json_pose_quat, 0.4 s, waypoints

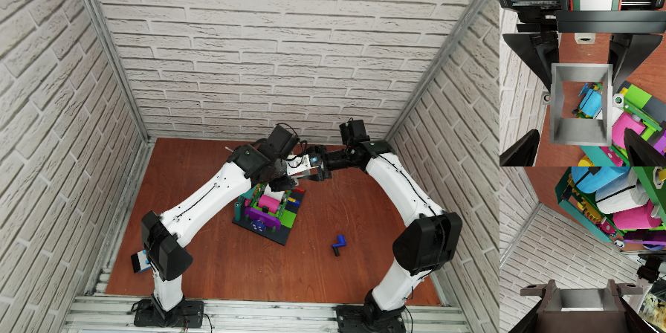R 380 -78 278, 11 86 -50, -86 -17 -48, 64. L 351 -30 307, 54 -43 -73, -84 -19 -51, 82. Camera -111 93 905, 61 -2 -79, 2 -100 4
{"right": {"position": [0.380, -0.078, 0.278], "rotation": [0.455, -0.735, 0.458, 0.208], "gripper": 0.064}, "left": {"position": [0.351, -0.030, 0.307], "rotation": [0.028, -0.677, 0.636, -0.370], "gripper": 0.082}}

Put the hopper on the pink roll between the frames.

{"right": {"position": [0.380, -0.078, 0.279], "gripper": 0.053}, "left": {"position": [0.363, -0.042, 0.292], "rotation": [0.016, -0.666, 0.647, -0.370], "gripper": 0.083}}
